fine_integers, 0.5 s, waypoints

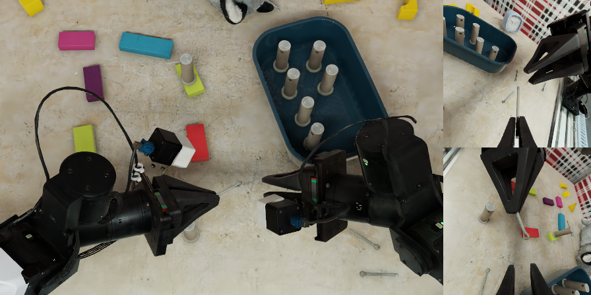R 216 -66 141, 28 79 -54, 85 6 53, 15. L 200 21 137, 27 -89 -37, -79 -42 44, 3. Camera -2 0 853, 36 0 -93, 0 -100 0
21582,-6554,14086,-14703,-20862,-13398,1535,20033,2080,13668,19047,-7885,8846,315

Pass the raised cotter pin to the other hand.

21646,-6973,11599,-13619,-13745,-11517,1614,21073,1314,10730,15406,-15110,9476,0
